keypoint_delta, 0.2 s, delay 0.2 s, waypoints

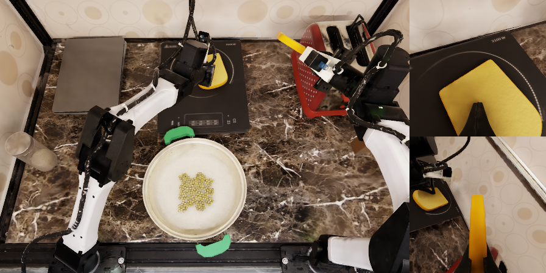R 244 553 459, -57 20 80, 49 -70 52, 11. L -7 762 578, 27 64 72, 94 -1 -34, 0. Camera 847, -1 92 40, 100 1 0

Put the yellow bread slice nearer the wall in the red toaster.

R534456512542511524551530516 L514516502499510492490509495
